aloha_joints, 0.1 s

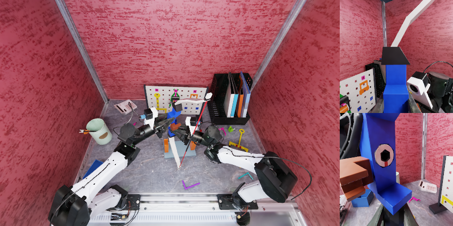R joints 39 86 41 56 -33 10, 278 33 285, 31 94 14, 95 -30 -7, 24. L joints -29 64 43 39 32 -10, 270 51 388, 44 -86 25, -89 -46 -1, 28. Camera -111 64 879, 63 -2 -77, -1 -100 2
[-0.501, 1.116, 0.752, 0.674, 0.566, -0.175, 0.29, 0.674, 1.498, 0.709, 0.969, -0.576, 0.177, 0.25]

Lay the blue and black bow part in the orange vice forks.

[-0.501, 1.116, 0.752, 0.676, 0.566, -0.175, 0.45, 0.676, 1.496, 0.707, 0.979, -0.573, 0.186, 0.00]
